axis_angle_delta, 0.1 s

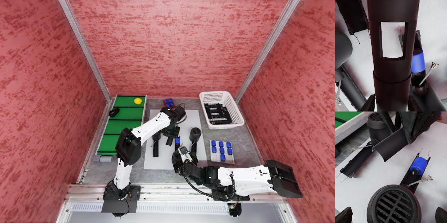R 168 -21 118, 75 42 -51, 49 -87 1, 89. L 297 30 127, 7 -5 -100, -29 -96 3, 34. Camera -119 57 893, 63 0 -78, 0 -100 1

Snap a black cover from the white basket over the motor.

right position: 0.0 0.0 0.0; gripper: 9.0
left position: 1.9 0.4 -1.4; rotation: 0.18 0.30 0.94 13.0; gripper: 0.0
